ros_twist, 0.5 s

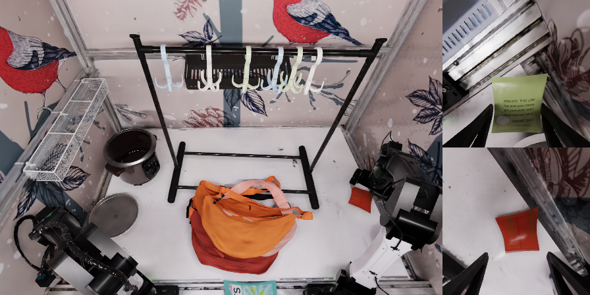R 333 -486 66, 12 -9 -99, -62 -79 0, 89. L 92 500 64, -17 11 -98, 56 83 0, 70. Camera -131 62 882, 65 0 -76, -1 -100 -1

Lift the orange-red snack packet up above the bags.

right_twist: {linear: {x: 0.009, y: -0.016, z: -0.049}, angular: {x: 0.03, y: 0.02, z: 0.14}}
right_gripper: {position: 0.090}
left_twist: {linear: {x: 0.000, y: 0.000, z: 0.000}, angular: {x: 0.00, y: 0.00, z: 0.00}}
left_gripper: {position: 0.028}
